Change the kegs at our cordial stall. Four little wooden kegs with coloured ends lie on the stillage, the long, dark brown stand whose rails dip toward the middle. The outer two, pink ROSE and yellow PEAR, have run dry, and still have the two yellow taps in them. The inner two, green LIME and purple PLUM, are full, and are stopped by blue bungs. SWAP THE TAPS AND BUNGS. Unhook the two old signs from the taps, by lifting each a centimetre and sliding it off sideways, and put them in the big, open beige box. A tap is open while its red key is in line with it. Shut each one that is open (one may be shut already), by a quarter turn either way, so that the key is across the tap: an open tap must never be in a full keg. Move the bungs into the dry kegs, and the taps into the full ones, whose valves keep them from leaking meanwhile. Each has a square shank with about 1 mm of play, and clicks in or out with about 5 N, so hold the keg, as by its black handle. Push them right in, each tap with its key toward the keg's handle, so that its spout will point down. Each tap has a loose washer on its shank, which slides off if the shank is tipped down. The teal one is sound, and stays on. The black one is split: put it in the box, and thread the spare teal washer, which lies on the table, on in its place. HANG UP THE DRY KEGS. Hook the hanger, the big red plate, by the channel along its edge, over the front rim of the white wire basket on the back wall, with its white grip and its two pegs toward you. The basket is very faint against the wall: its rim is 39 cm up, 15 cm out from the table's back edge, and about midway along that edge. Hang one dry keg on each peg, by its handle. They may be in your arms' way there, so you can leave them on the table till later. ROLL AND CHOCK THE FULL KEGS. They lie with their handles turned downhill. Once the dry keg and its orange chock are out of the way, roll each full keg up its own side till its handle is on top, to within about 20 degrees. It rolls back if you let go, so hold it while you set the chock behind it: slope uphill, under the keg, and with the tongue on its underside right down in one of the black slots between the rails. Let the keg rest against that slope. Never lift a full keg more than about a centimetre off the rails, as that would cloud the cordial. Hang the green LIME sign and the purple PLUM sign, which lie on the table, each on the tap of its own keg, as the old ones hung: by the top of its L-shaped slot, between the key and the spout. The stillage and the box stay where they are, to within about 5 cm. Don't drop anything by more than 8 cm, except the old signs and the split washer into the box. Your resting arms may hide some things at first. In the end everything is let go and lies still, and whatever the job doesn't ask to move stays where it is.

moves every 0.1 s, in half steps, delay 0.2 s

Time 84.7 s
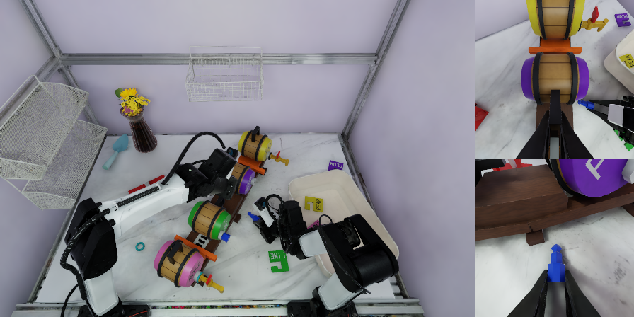C550 R520717355442560555569501572022 L495682372527580553589500455014

hold
hold
hold
L500500500499500498539
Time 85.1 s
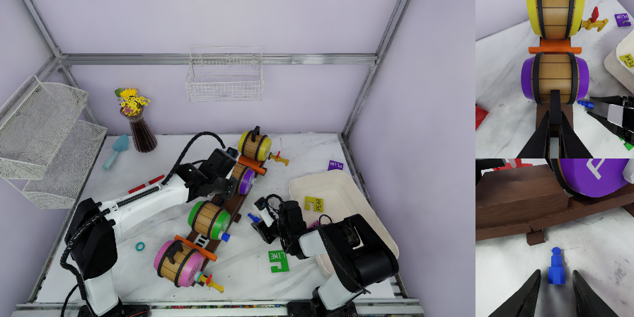C550 R520717355442560555569501572043 L495682372527580553589500455014

L500500500499500498539
L504500499499502496528
L511500494498504492500
L513500494497504490500
L513500494497504490500
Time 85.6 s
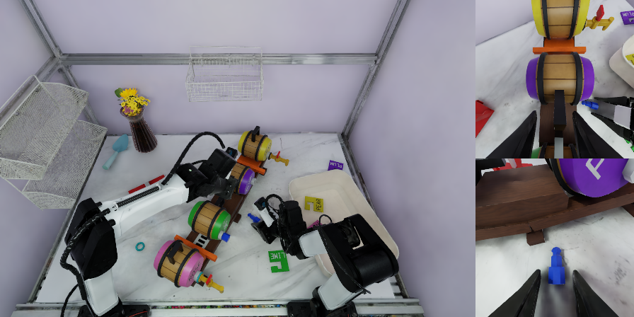C550 R520717355442560555569501572043 L494682373524580555589504455052

R504472494 L504476480498502492500
R511444490 L493452466498502494500
R511420488501498496500 L500424487506502492488
R506414485497494490500 L511396509513502487488
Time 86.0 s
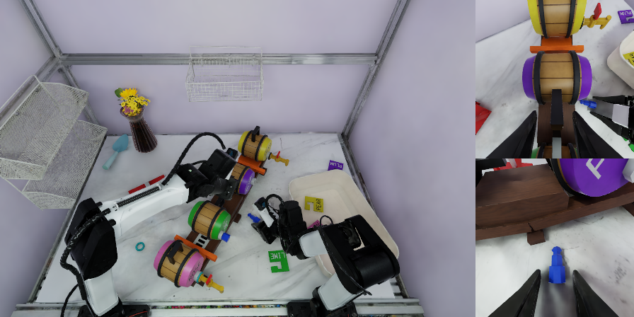C550 R520716355442560555569501572043 L494682372526581553589502454052

R510432497489492487500 L530398541520502483494
R516448503484490482500 L536418560520502485500
R520460508484490482500 L537454568520502489500
R519456513484488484500 L541484579518502492500
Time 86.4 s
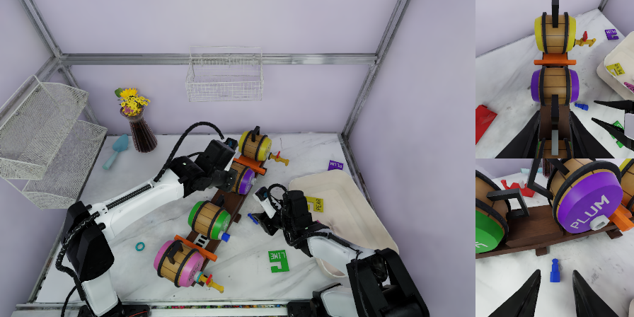C550 R520699357441557557568496573043 L497669374531575559589500454040

R518454515487488487500 L543494587520502489500
R517450520488488489500 L546484590523502486500
R518454522489488491500 L549476593528504482500
R516456524487488492500 L551472593530504482500
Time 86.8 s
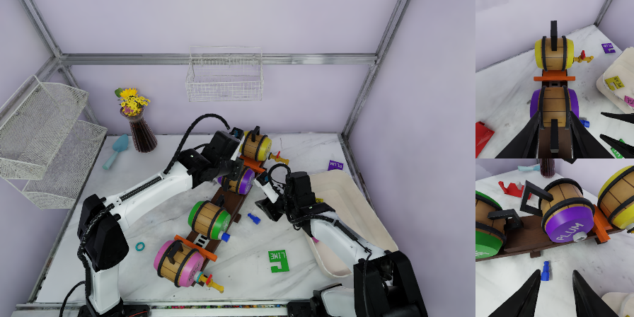C550 R523689363444563554566494575043 L502669385533570563588500453040

R517456526489488493500 L551474593530504482500
R517456526490488495500 L554472594530504482500
R519456525490488495500 L554470594530504482500
R517458526491488497500 L551468591530504482500
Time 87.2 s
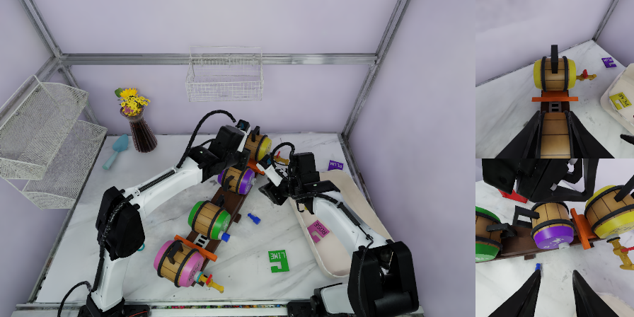C550 R526678371445566551564493577043 L510670400538560571588500453040

R519456532491486497500 L535468562523504486500
R523456537491486497500 L520470536515504489500
R519468525491488497500 L511470515510504492500
R519472527491488499500 L510470511510502492500
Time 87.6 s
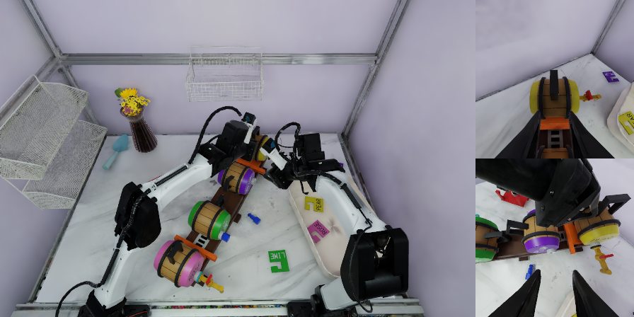C550 R529671379445568549562493578043 L515670410541552575588500452040

R522472529489486499500 L508472510508502493500
R518478523491488499500 L508476510508502493500
R522482529491488499500 L505480509506502494500
R524488528491486499500 L504486507
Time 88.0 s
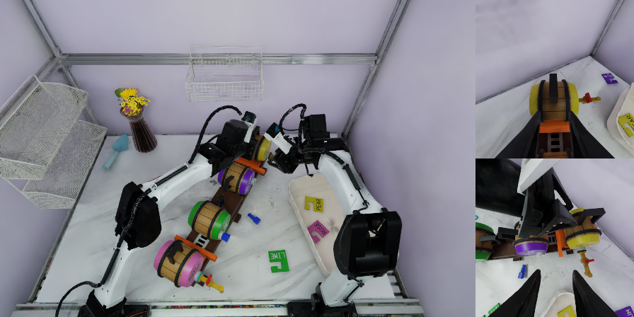C550 R533664388445569547560492580043 L516668411542549576587500451040

R533500548492486501500 L501494504
R543520553492486501500
R533530536490486501500 L500506500
R526548523490486501500 L500508500
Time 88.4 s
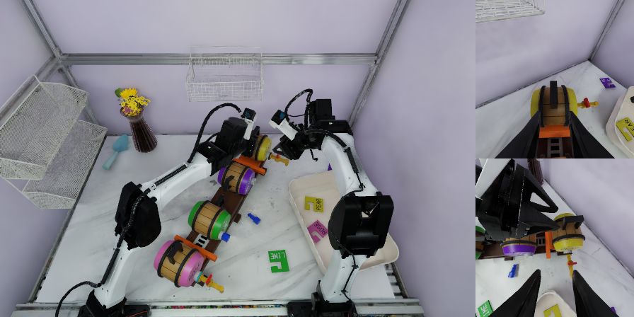C550 R538662397445570546557491582043 L516665412544546577587499451040

R521558514492486502500 L500508500
R522568516495486504500 L500508500
R523580513497488505500 L499506498
R520588510499488504500
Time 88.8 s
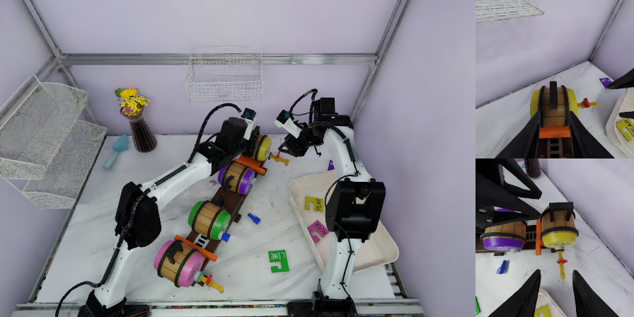C550 R543669404444572541554494584043 L516665412544546577587499451040

R514588504499490504500
R506562506502490506500
R504552505502492506500
R505544503502492506500
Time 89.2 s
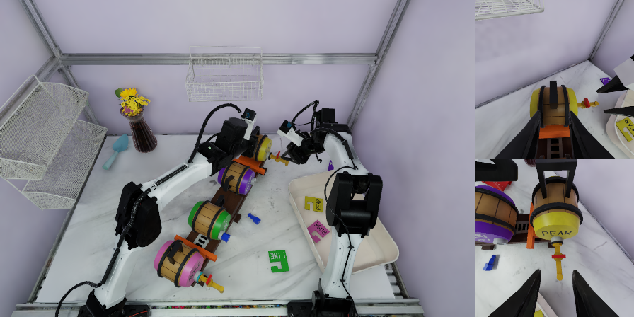C550 R547683405443573538551496586043 L516666412544546577587499451040

R505546496502494506500
R504546494499494504500
R503540495497494505500
R501530497500496506500
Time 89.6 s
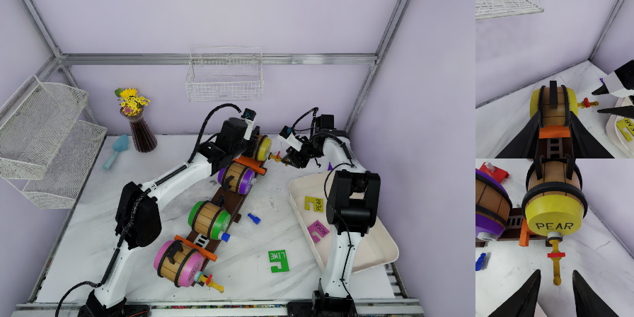C550 R548689406443573538550494586043 L516666412544546577587499451040

R503528495498496507500
R502530493496496506500
R502526493497496505500
R501528491496496506500
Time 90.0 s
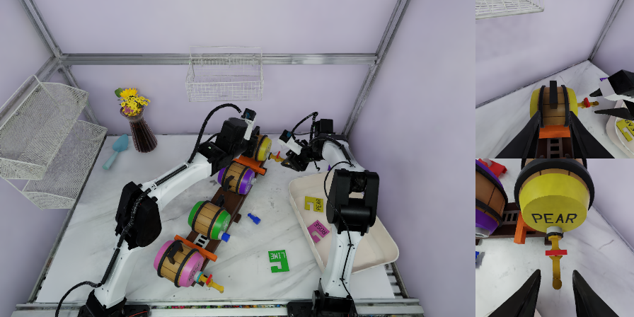C550 R548693407442572538549493587043 L516666412544546577587499451040

R501524489496496506500
R501518489496496506500
R501516489496496506500
R498514488496496506500
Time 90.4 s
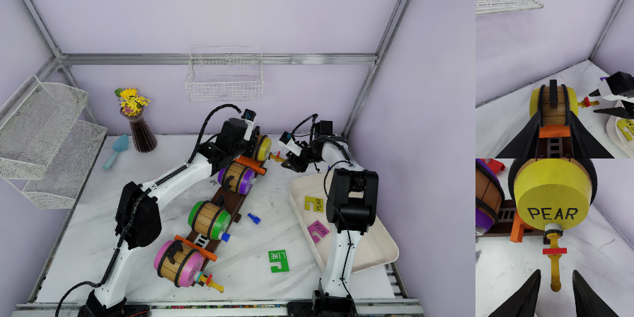C550 R549695407442572539549493587043 L516666412544547577587499451040

R498514488494496506500
R498514488494496506500
R499512490494496506500
R499510490495498504500
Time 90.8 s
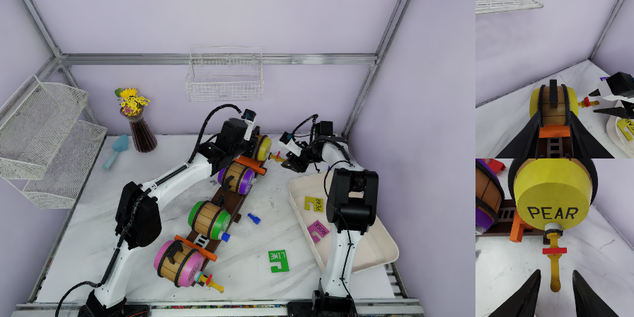C550 R549695407442572539549493587043 L516666412544547577587499451040

R498504492
R498500494
hold
hold
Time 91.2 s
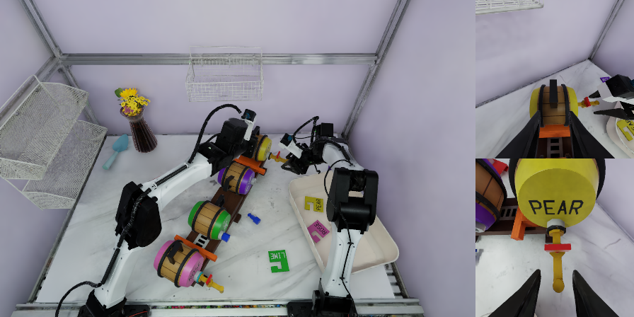C550 R549697406440571536548496588043 L516666412544547577587499451040

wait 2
R490502508500498500500 L504502513500498500500
R481504513501496502500 L509508522500496500500
R476506516 L516510529
R478502518 L513520527498496501500
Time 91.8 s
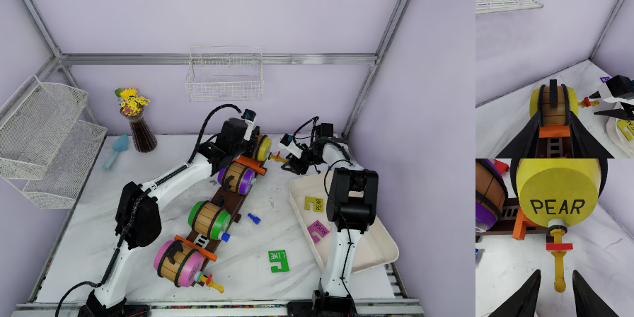C550 R549697405440571536548497588043 L516666412544546577587499451040

R475496519503496503500 L508534525495494504500
R476492523505496503500 L505536522495494504500
R476494525505496503500 L506530523497494503500
R475496521 L504528524497492503500
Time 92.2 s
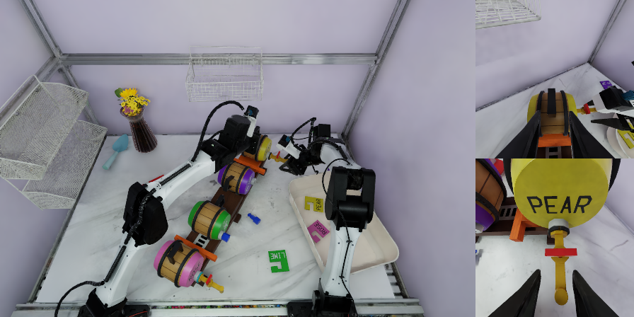C550 R547699407438571534546498589043 L519666415544545578587499451040

R475498521 L504524526497492503500
R475496521503498503500 L501526523497492503500
R481494519 L497528516497494503500
R487492517 L495530510495494504500
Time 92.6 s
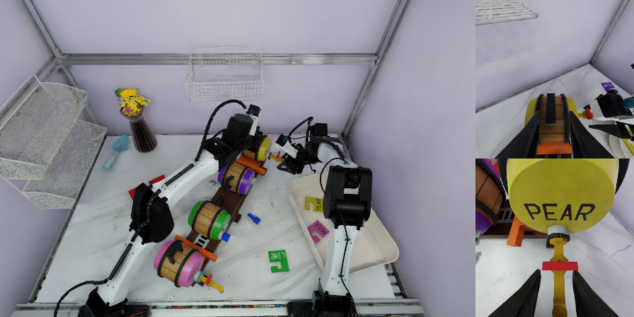C550 R544700408438571533545498589043 L521666418543545578588499452040

R490490514 L495526510497494503500
R490490516 L495526510497494503500
R490490516 L495522510497494503500
R490490516 L495522510497494503500
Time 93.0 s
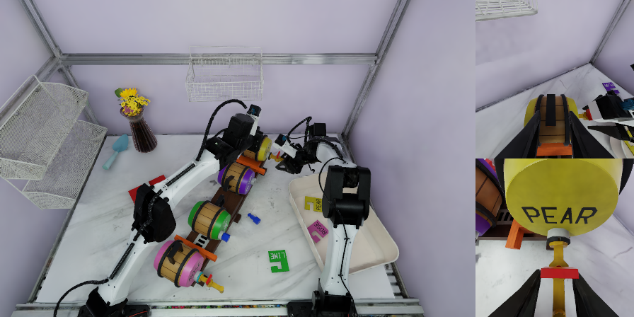C550 R544700408437571533545498589043 L521667418543546578588499452040

R491492511 L497520509
R494496506 L496514506
R497500503 L497504503
L496496501
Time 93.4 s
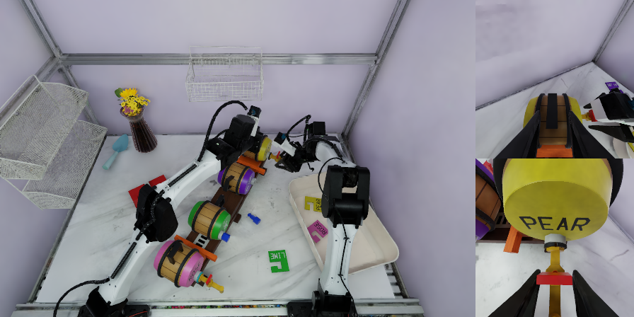C550 R543699410437570534545497589043 L520669419541547578589500454040

L498494501
L500494500
L502494499
L502494499
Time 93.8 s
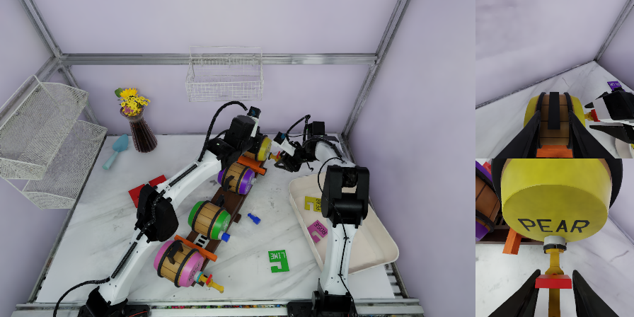C550 R543699410437569534545497589043 L520670419540548578589500455040

L502494499
L502494499
L502494499
L502494499
L502494499
L500494500
L500494500
L502494499
L502494499
L500494500
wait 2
R500500500500498500460 L500496500501502497460
R500500500500500500460 L500498500501500497460
R500500500500500500479 L500498500502502499483
R500500500500500500481 L502498499500502500487
R500500500500498500481 L502498499500502500487
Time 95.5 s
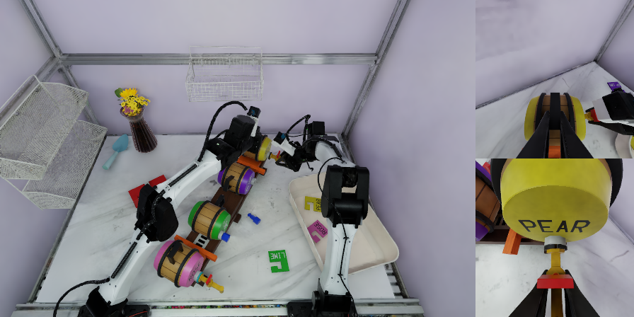C550 R543699410437570534545497589019 L520670419540547579589500455014

R500500500500500500481 L500498500499502498487
hold
hold
hold
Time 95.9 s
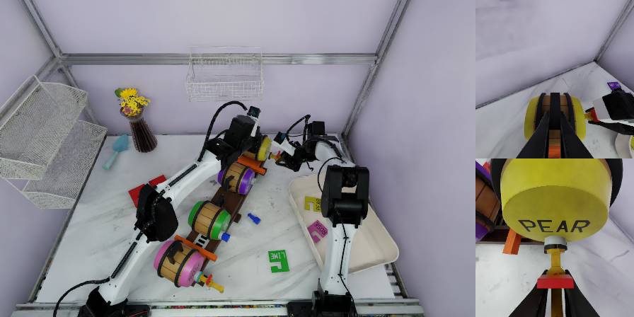C550 R543699410437570534545498589019 L520670419540547579589500455014

hold
R512506498499502496490 L482522504496496508490
R523512494496506493490 L463546510493490517490
R534516493493508492490 L448566515489486525490
R544524488489510487490 L434576517487484530490
R560532483484514484490 L421586522484480535490
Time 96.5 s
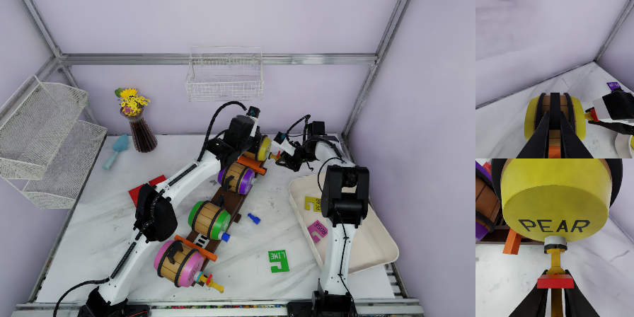C550 R542699410437570534545498589019 L520670419540547579589499455014

R567536480483516480490 L420580524486478534490
R573538480483518480490 L416576527488478533490
R575538480483518480490 L416576527488478533490
R575538478483518480490 L416576525488478533490
R563530479487514485490 L421582522486480534490
R551520483490508489490 L426588518484482535490
R543516484493506492490 L444568514486484528490
R537512486496506493490 L455554511490488520490
R535510486496504493490 L465542509491490518490
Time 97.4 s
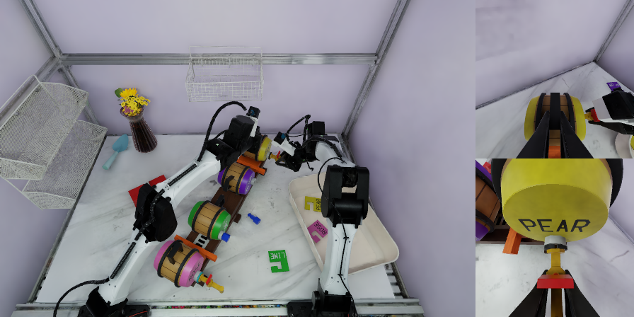C550 R543699410436569534545497589019 L520670419540547579589499454014

R535512486496504493490 L465542509491490518490
R531508486496504495490 L473532507494492513490
R529506486498502494490 L478526505495494510490
R527506485 L484520503494496508490
R525504486497500497490 L488516502496496508490
R523504486 L490512503497498505490
R521502487499500498490 L494508502
R519502487 L498502501499498503490
R517500488 L502498499500500500490
R517500488
R517500488
R517500488
R517500488
R515500489
R516500491
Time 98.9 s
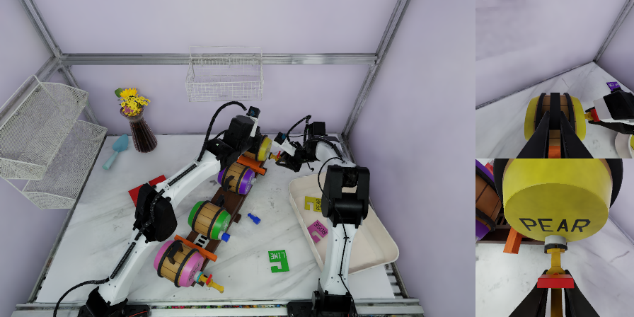C550 R543699410436569534544497590019 L520670419541547578589499454014

R515498493
R511500494
R508500498 L495498504
R506502500 L493500504
